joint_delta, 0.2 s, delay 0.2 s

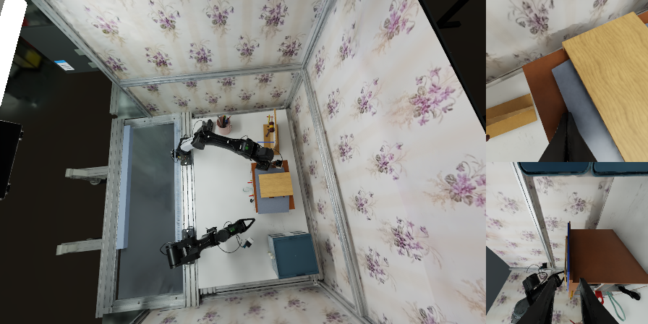R joints 12 98 22 76 -6 91, 398 -193 174, 95 32 1, 1 0 -100, 31. L joints -21 128 123 -48 2 5, 536 94 184, 55 -25 -80, -43 -90 -2, 0. Camera 352 -168 1279, 3 27 -96, 99 -11 0

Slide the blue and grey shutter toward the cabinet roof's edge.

R500500500500500500499 L481509511492514499500
